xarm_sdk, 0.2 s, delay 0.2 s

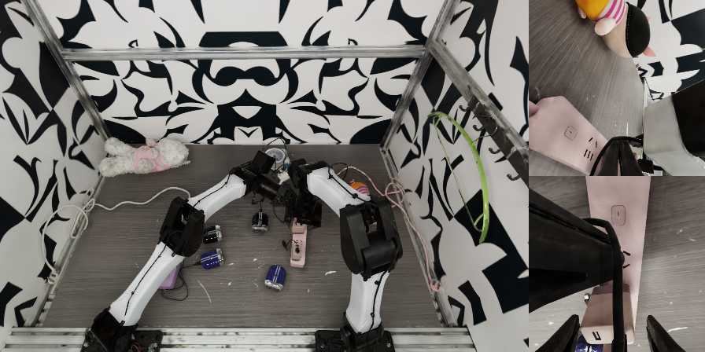R 326 -183 71, -6 5 -100, -15 -99 -4, 63. L 398 -185 78, -33 -88 -34, -42 -18 89, 0. Camera -132 -67 891, 63 0 -78, 0 -100 0
right.set_servo_cartesian([326.3, -182.9, 71.1, -177.5, 3.6, -8.6])
right.set_gripper_position(548)
left.set_servo_cartesian([397.6, -185.0, 77.6, 110.8, -17.8, -27.4])
left.set_gripper_position(0)

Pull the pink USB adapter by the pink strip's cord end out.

right.set_servo_cartesian([324.4, -181.2, 51.9, -178.8, 5.9, -8.7])
right.set_gripper_position(194)
left.set_servo_cartesian([392.1, -186.2, 35.6, 111.6, -14.0, -28.1])
